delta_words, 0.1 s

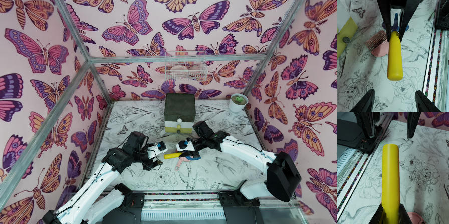R 53 725 293, -79 58 -19, -27 -5 96, 20. L -56 688 261, 66 72 20, 29 0 -96, 53. Camera 898, -1 78 63, 100 2 0

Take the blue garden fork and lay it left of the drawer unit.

R left 3 down 8 near 1 tipnear 2 tipright 1 close 20 L right 3 up 5 away 1 tipaway 1 cw 1 tipright 2 open 1
